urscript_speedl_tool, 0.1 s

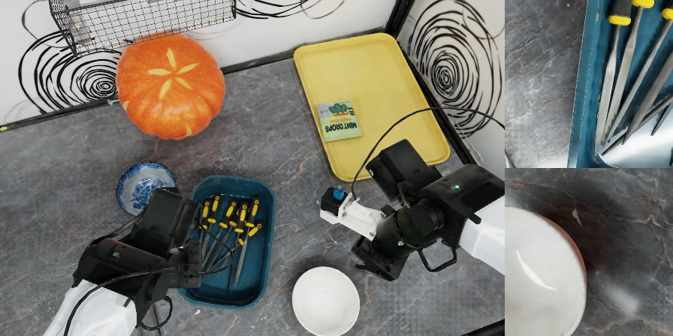R 177 633 134, -29 95 -11, 58 26 77, 25. L -128 646 131, 0 97 25, 100 -1 2, 14. Camera 754, 0 90 43, 100 0 0

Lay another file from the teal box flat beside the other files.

speedl(in_tool([0.000, 0.000, 0.000, 0.00, 0.00, 0.00]), a=5) # right
rq_move(178) # right
speedl(in_tool([0.033, 0.126, 0.015, -0.05, 0.06, 0.27]), a=5) # left
rq_move(210) # left
